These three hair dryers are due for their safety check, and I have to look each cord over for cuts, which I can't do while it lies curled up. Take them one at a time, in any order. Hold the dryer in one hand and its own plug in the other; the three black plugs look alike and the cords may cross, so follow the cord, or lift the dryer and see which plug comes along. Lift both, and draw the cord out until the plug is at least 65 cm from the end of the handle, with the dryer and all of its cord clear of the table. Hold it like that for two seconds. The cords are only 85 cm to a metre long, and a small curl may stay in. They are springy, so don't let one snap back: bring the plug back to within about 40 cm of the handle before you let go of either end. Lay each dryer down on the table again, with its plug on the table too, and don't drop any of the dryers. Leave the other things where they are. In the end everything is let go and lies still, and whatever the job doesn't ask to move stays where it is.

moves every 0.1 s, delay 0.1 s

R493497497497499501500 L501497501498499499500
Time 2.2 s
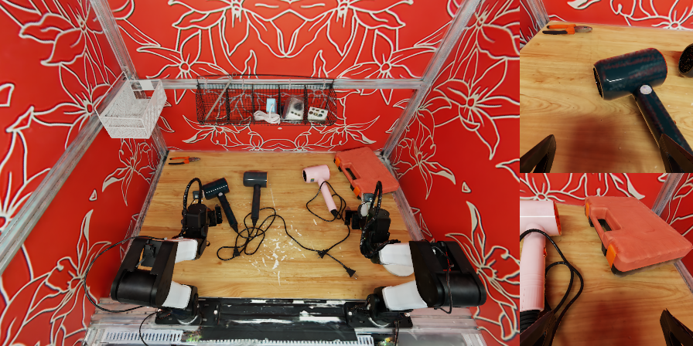C549 R602699375513539591599489490096 L446706379498549587600493506096

R485493495494499501500 L502493501496498498500
R469486489490498502500 L504487504494497496500
R455478487488498503500 L507479508493495494500
R441481479484499504500 L509479509491494493500
R436490470480501503500 L509486507487493493500
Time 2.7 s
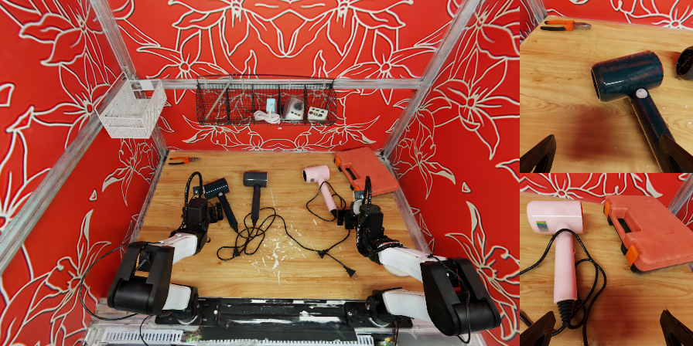C549 R589694373505545589600491499096 L448702380498553585599490508096

R434500463477503502491 L508493503485492493495
R437503461477506501491 L508497502485492493495
R440504462479508500487 L508502501484492494492
R441504463480508499491 L508505501484492495495
R440502464482508499488 L509504502485492495493
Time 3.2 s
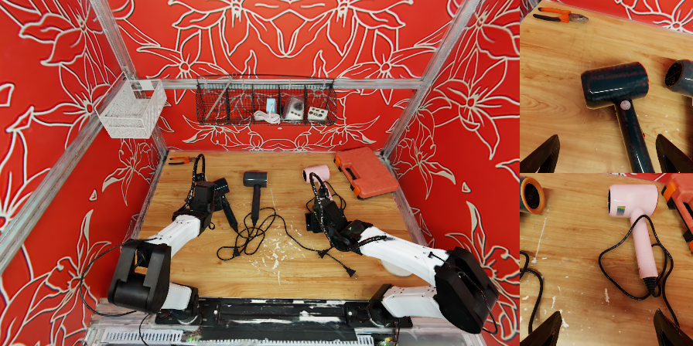C549 R551690361494568573599497511079 L453696385498566575597483518087

R439500466484508499492 L509503503486493495495
R437500466485507500488 L509503503487493495493
R437502466485506500492 L509503503487493495500
R436503466484505500488 L510504503487493494493
R433505465482504500492 L511504503487493494495
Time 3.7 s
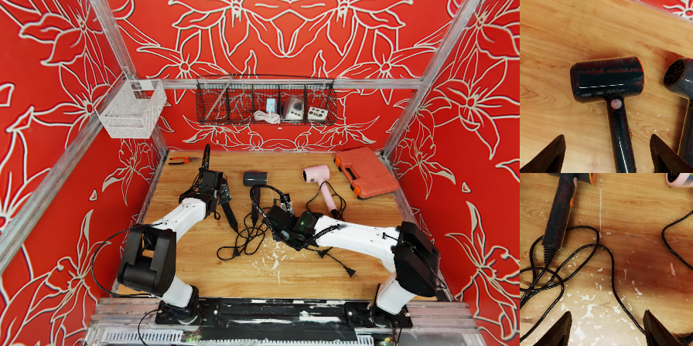C549 R521690352492579561599501511062 L457695387498575566594480526077

R432508464481502500489 L512506503486493493494
R432511462480501500493 L512508502485493493500
R442514464479500499500 L511509501485493493500
R451515466479499498500 L510510499485493493500
R469514472483500497500 L509510497488495495500
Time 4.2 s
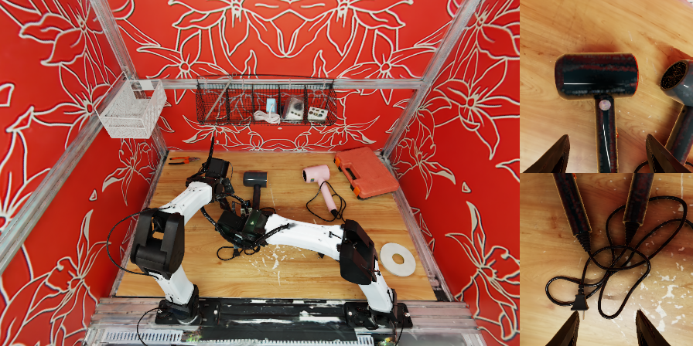C549 R488693343486589543599510513050 L461696391499584554590477537071

R481513477488501495500 L507509496491497496500
R496510482493501494500 L505506495494498498500
R502506487496501495500 L503503497496499499500
R508505490497501495500 L503500499
R506503494498501496500 L503500500
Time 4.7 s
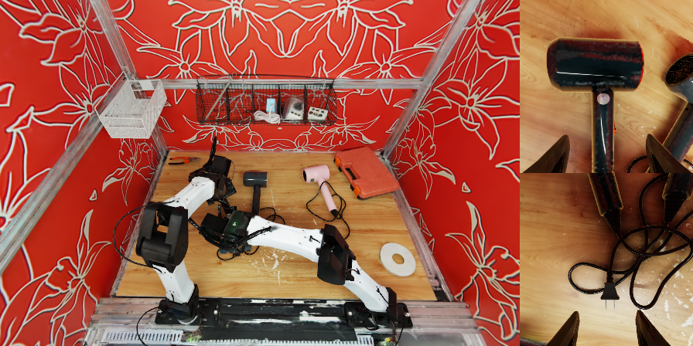C549 R479696338486593533599511512050 L463699390501588548588477541071

R505503495499501497500 L503500500
R505502496499501497500
R503502496
R502502497
hold
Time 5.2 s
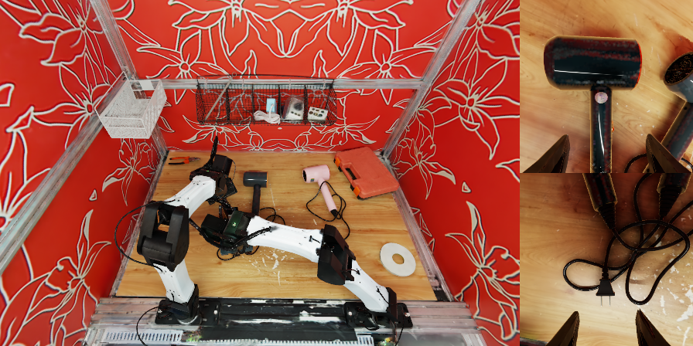C549 R481696337488594532599509511050 L463698390501589546588477542071

hold
hold
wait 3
R500505501 L498507503
R501511500500499500500 L496515506500499500500
R501526501500498500491 L495531510500498500492
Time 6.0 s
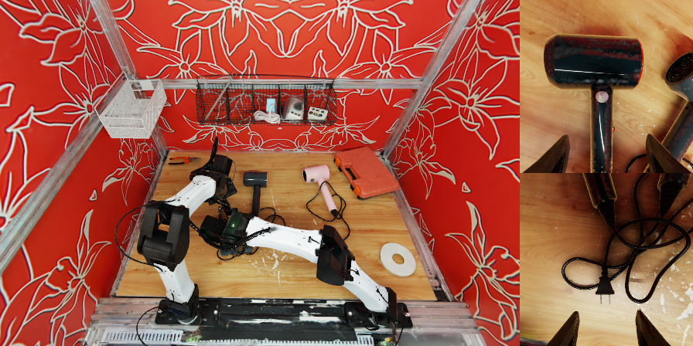C549 R481697336489594531599508511050 L463699390501589546588478542071

R502538502500497500491 L494543513501498500492
R499537504501497501495 L494545511501498500495
R494529506501497504500 L493539509
R491518507502497505500 L494525509503499499500
R494516507501498503500 L495515508504499499500
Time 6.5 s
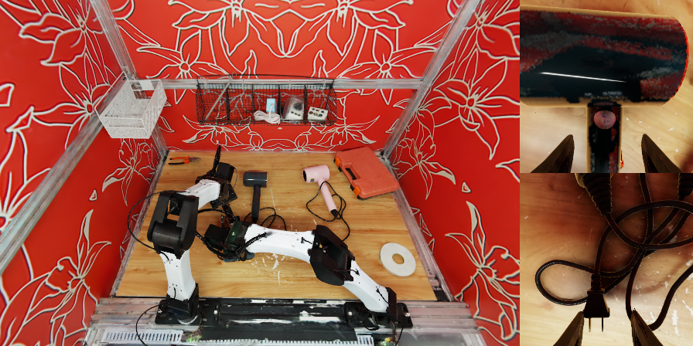C549 R482710336490595531599506512042 L463714394500590544588479544062

R497511505 L496509504503499499500
R500510504 L496507501
R502508502 L496507498
R503507502 L496508497
R504507502 L495508496
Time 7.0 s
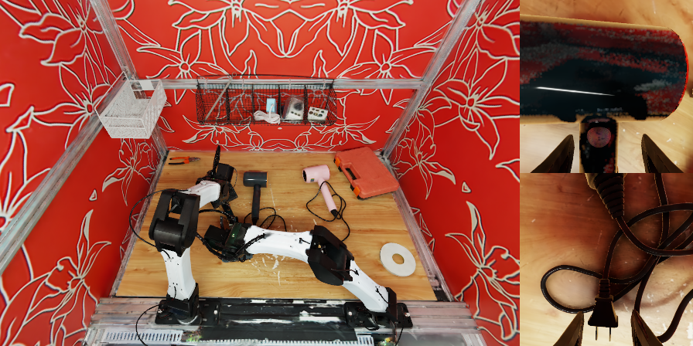C549 R480712336487594532599509513042 L463715396500588547587477543062

R504507502 L495508496
R504506501 L496507496
R502503501 L497504498
R501501501
hold
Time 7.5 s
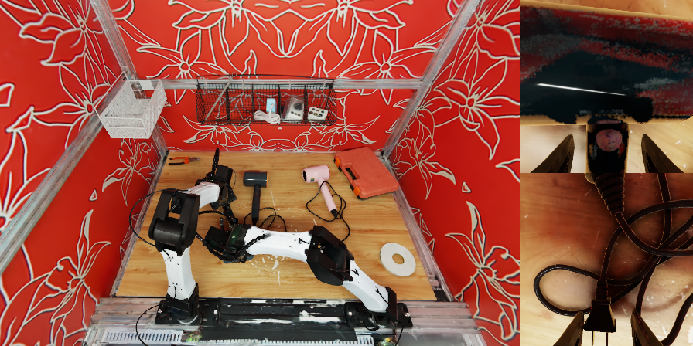C549 R480713336488594531599508514041 L462717395500589546587477544062

hold
hold
hold
R501500501500500500460 L500500499500501501460
R501500501500500500460 L500500500500501501460
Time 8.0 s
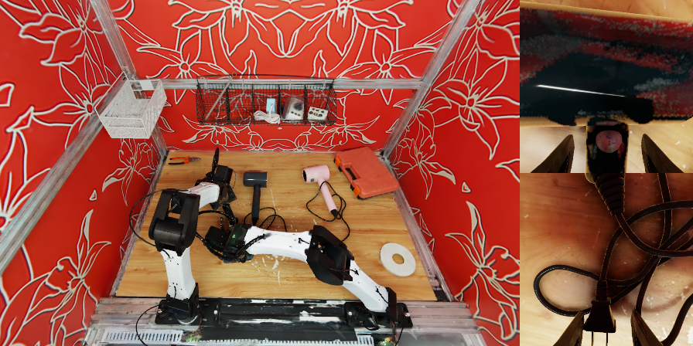C549 R480713336488594531599508515034 L462717395500589546587477544053

R501500501500500500474 L500500500500501501460
R501500501500500500474 L500499500500501501467
R501500501500500500474 L500499500500501501467
L500499500500500501467
R501492501 L500492499
R502485500 L500485499
R508467502502497498490 L500468497501501500490
R512450504504493496490 L500451494
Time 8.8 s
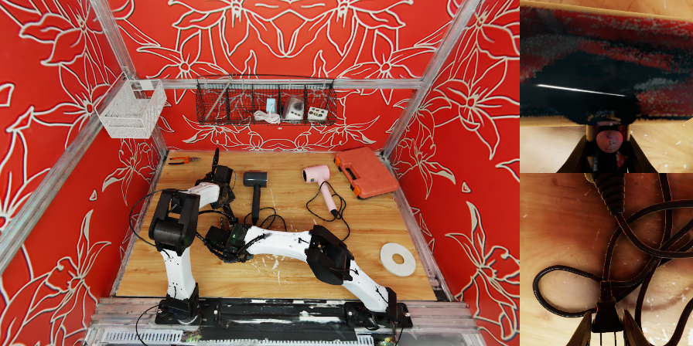C549 R481714337488594531599508515027 L462717395500589546587477544034

R527430511508486492490 L501430491504502500490
R540413517511480490490 L503411493509503499490
R555407524514477489490 L503403497513503498490
R564409529515475489490 L504405496514503498490
R574423532515476487490 L504418492513503499490
